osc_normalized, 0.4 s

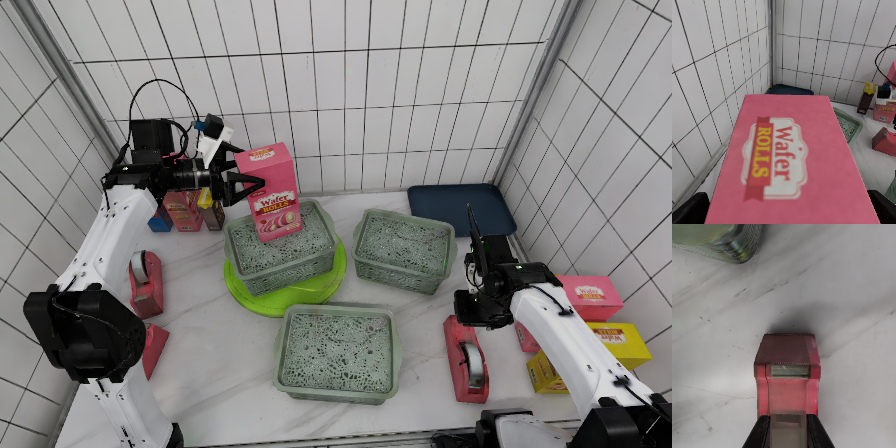R 234 -307 114, 24 -1 -97, -9 -100 -1, 22. L 467 132 358, 31 -92 -24, -95 -32 3, 91. Camera -94 -15 818, 66 -2 -75, -6 -100 -2

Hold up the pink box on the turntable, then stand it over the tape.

[0.000, 0.000, 0.000, 0.000, 0.000, 0.000, 0.66, 0.003, 0.002, -0.004, 0.001, 0.008, 0.007, -0.12]
